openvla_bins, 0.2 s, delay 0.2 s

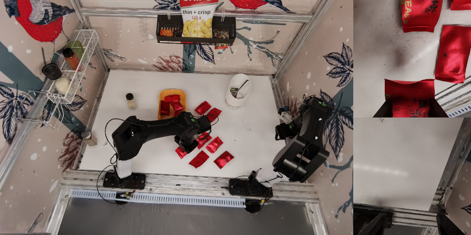R 505 95 891, 0 52 86, 99 -10 6, 61. L 44 150 939, -2 52 85, 70 61 -36, 40. Camera 974, 0 -51 -86

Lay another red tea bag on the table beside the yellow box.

128 128 128 128 128 128 180 128 135 139 128 126 128 112
